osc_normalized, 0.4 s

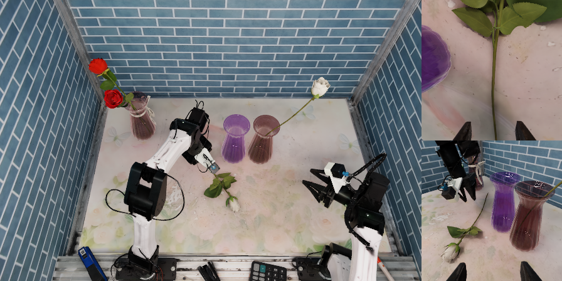R 225 -226 249, 62 76 -18, 77 -63 -1, 46. L 383 125 109, 16 -20 -97, -61 75 -26, 38. Camera -224 94 1158, 54 0 -84, 0 -100 0

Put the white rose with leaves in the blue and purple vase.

[-0.004, 0.002, -0.005, 0.001, 0.004, 0.005, 0.00, 0.025, -0.023, -0.101, -0.006, -0.008, 0.001, 0.15]
